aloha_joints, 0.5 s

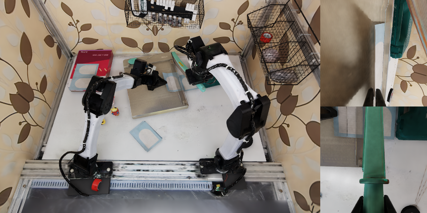R joints 21 98 99 -79 6 6, 333 -195 227, 25 -1 -97, 22 -97 7, 22. L joints -28 137 93 -1 43 -57, 460 -58 63, 17 -85 -50, 9 -49 87, 1. Camera -185 -30 919, 50 0 -87, -3 -100 -2
[-0.488, 2.383, 1.624, -0.010, 0.749, -0.998, 0.01, 0.358, 1.707, 1.730, -1.370, 0.111, 0.108, 0.24]

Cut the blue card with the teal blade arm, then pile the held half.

[-0.456, 2.339, 1.561, -0.024, 0.787, -0.983, 0.00, 0.349, 1.662, 1.767, -1.392, 0.088, 0.128, 0.46]
